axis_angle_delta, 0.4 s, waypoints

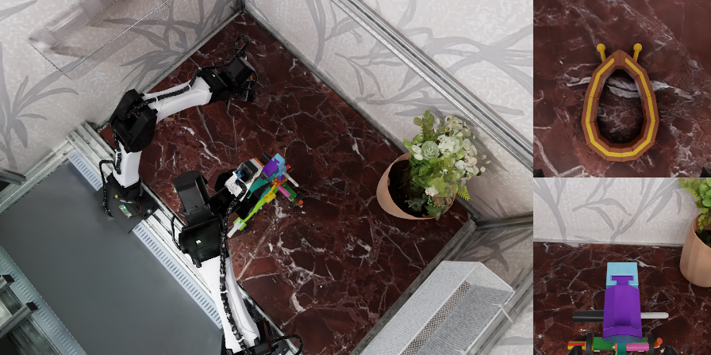R 286 -15 364, 89 -3 -45, -1 -100 4, 46. L 503 310 70, 46 24 -86, 50 -87 3, 91. Camera 179 -152 1166, 15 15 -98, 71 -70 0

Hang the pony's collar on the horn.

right position: 0.0 0.0 0.0; gripper: 4.6
left position: -0.1 0.0 -0.6; rotation: 0.36 0.77 0.53 1.9; gripper: 9.2
